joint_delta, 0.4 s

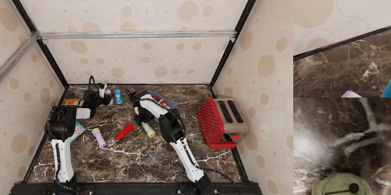R joints 36 144 127 -82 0 3, 372 -53 20, -12 -8 -99, 51 -86 1, 61. L joints -5 128 73 37 23 7, 584 195 85, 84 -46 -30, -47 -88 1, 50. Camera -125 -51 885, 64 -1 -77, -2 -100 0

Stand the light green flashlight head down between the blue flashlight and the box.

R500498487506499500494 L503476485490502501501
